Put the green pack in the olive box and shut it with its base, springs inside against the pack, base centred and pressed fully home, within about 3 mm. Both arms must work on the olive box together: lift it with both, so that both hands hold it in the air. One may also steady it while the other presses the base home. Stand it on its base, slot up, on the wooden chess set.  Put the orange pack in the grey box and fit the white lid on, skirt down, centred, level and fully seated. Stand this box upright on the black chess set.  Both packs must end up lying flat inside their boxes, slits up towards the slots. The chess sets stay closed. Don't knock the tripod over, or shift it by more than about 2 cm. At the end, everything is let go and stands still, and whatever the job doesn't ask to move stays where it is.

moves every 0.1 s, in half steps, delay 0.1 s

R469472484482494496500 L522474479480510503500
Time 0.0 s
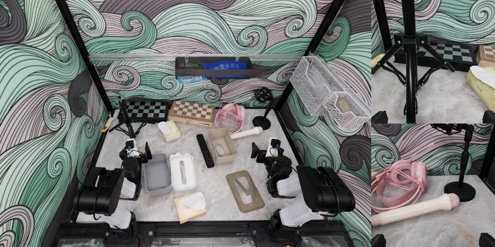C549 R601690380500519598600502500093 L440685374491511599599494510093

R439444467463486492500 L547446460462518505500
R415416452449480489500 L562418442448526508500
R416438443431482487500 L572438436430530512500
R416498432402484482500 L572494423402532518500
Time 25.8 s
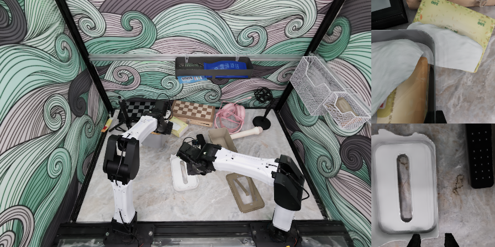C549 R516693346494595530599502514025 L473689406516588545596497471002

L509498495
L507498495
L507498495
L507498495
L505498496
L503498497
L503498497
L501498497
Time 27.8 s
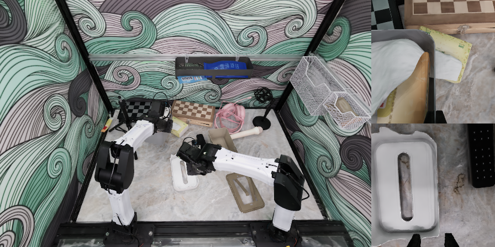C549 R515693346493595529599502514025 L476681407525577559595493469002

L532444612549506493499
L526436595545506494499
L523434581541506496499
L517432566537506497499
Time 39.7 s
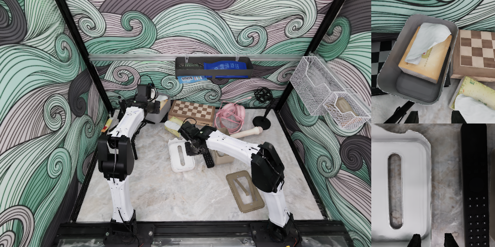C549 R515700373495595530598499520024 L457666427513567573599497484032

R495554521502502506500
R494542519503502508500
R495536517503502508500
R497534514503502508500
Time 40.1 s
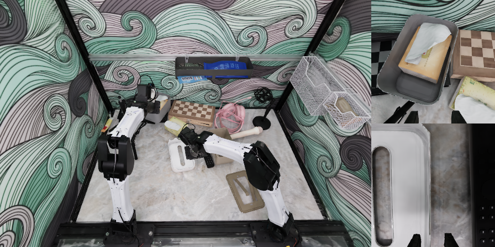C549 R514709374495595530598499520024 L457666427513567573599497484032

R496534512502502506500
R497534514
R496536512
R500526511
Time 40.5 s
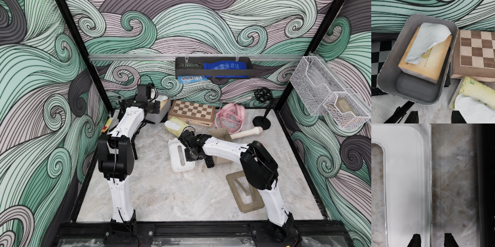C549 R514714374495595531598499519024 L457666427513567573599497484032

R500514511
R500504511501502504476
R500502511501502504476
R501502508501502504492
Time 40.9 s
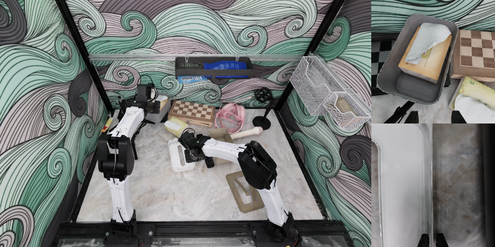C549 R514717375494595531598500519005 L457666427513567573599497484032

R503502508
R505502507
R504502505
R504502505
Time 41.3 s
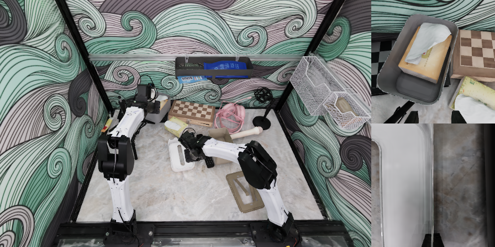C549 R513717375493595531598501519002 L457666427513567573599497484032

R503502503
R503502503
R503502503
R504458501
R504414501
R504378501499500503499
R500346500501500508499
R497344491504502522499
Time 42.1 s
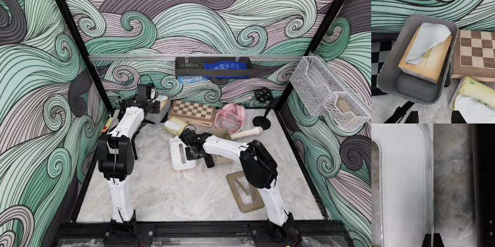C549 R515712376495595530598500518002 L457666427513567573599497484032

R497356480503502533499
R499388473501504549499
R497418469498506560499
R490436472498506571499
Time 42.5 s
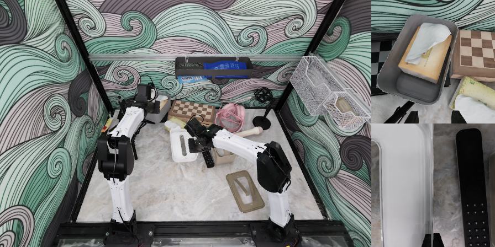C549 R517696375483593531598512515002 L457666427513567573599497484032

R472432482503506580499
R460420489508506586499
R453408494511506590499
R452402496512506591499
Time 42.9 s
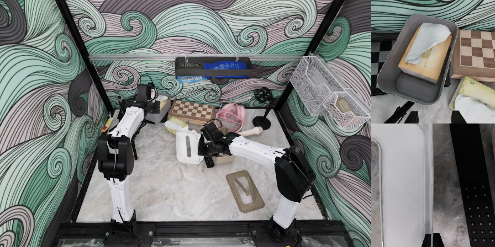C549 R522697370461587530592540506002 L457666427513567573599497484032

R454398497512506593499
R456396497514506593499
R458390496514504593499
R461384497517504594499
